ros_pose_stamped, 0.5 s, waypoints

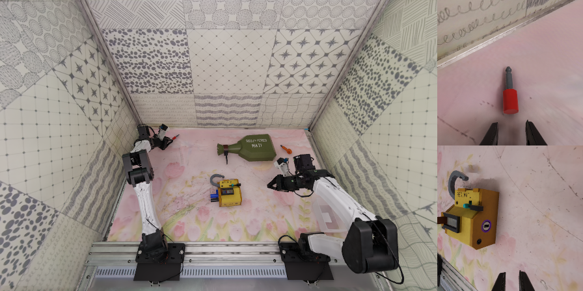R 249 -184 126, 24 60 -76, 17 -80 -58, 14. L 623 374 22, 65 -53 -54, -62 -78 1, 26. Camera -128 62 882, 63 0 -77, 0 -100 0
right_pose: {position: {x: 0.2489, y: -0.1840, z: 0.1263}, orientation: {x: -0.938, y: -0.040, z: -0.143, w: 0.313}}
right_gripper: {position: 0.0137}
left_pose: {position: {x: 0.6231, y: 0.3744, z: 0.0222}, orientation: {x: 0.830, y: -0.289, z: 0.449, w: 0.162}}
left_gripper: {position: 0.0263}

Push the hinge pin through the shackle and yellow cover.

right_pose: {position: {x: 0.2493, y: -0.1838, z: 0.1259}, orientation: {x: -0.938, y: -0.040, z: -0.144, w: 0.313}}
right_gripper: {position: 0.0127}
left_pose: {position: {x: 0.6330, y: 0.3656, z: 0.0220}, orientation: {x: 0.840, y: -0.275, z: 0.446, w: 0.142}}
left_gripper: {position: 0.0276}
